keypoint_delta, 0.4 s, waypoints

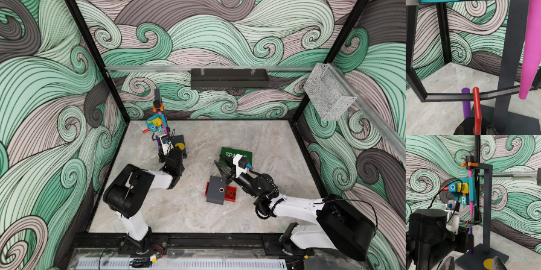R 63 605 379, -76 -25 60, 62 0 78, 33. L -202 715 546, -49 9 87, 87 0 49, 21. Camera 879, 0 77 64, 100 0 0

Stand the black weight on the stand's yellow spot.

R500500500497499497503499503 L496501513504500502496500498
